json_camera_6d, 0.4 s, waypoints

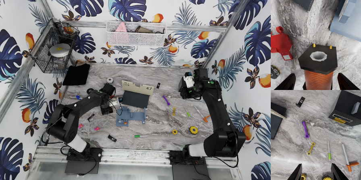R 307 24 860, -8 16 98, 99 -11 10, 49. L -199 115 971, -8 31 95, 28 92 -28, 72. Camera 936, 2 -56 -83
{"right": {"position": [0.307, 0.024, 0.860], "rotation": [-0.122, -0.981, 0.151, 0.989, -0.107, 0.103], "gripper": 0.049}, "left": {"position": [-0.199, 0.115, 0.971], "rotation": [0.957, -0.244, 0.159, 0.281, 0.918, -0.279], "gripper": 0.072}}

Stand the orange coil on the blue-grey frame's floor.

{"right": {"position": [0.307, 0.024, 0.860], "rotation": [-0.122, -0.981, 0.149, 0.989, -0.107, 0.103], "gripper": 0.050}, "left": {"position": [-0.201, 0.125, 0.988], "rotation": [0.956, -0.234, 0.175, 0.279, 0.912, -0.303], "gripper": 0.072}}
